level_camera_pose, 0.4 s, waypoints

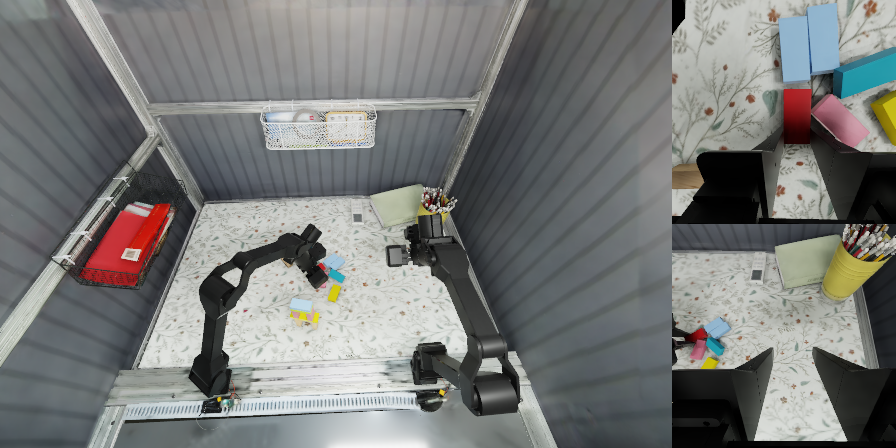R 225 685 435, -4 82 57, 100 0 7, 45. L -104 875 478, 19 97 14, 60 0 -80, 26. Camera 892, -1 78 63, 100 2 0
R556671359496582557600500507045 L474719369519597514560500420026

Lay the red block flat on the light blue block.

R556671359496582557600500507044 L471686353525596512530504405020
